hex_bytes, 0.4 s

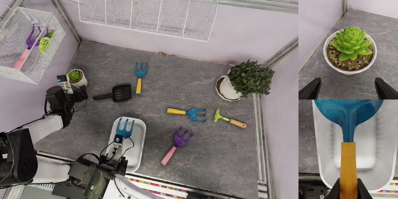R -133 665 -15, 1 95 30, 98 5 -19, 24. L -393 709 332, -12 54 83, 99 -1 15, 90. Camera 781, 0 94 35, 100 0 0

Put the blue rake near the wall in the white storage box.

79279A9AD7CB806898FFF8197FA91981680980500E
